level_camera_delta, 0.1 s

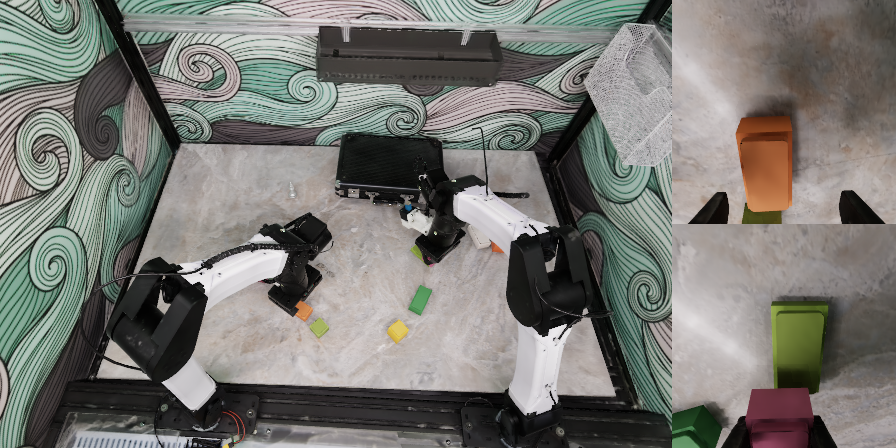R 228 825 452, 0 100 -1, 76 1 65, 31. L -89 824 344, 3 100 3, 58 -4 82, 60. Camera 873, -1 83 55, 100 1 0

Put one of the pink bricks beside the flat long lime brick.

R500500500500500500495 L493504490495499504499
